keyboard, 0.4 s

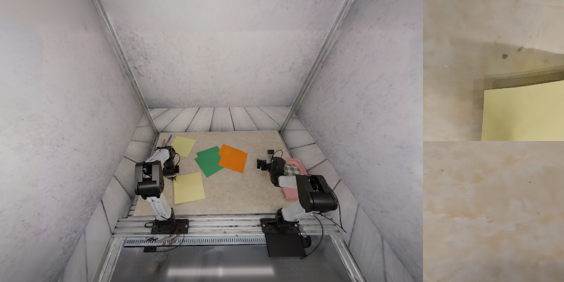R 376 807 533, -3 48 88, 100 2 2, 93. L -258 834 405, 5 98 -19, 98 0 22, 8. Camera 880, 0 75 67, 100 1 0

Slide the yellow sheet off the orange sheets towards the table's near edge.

L> a7 f10 s2 x8
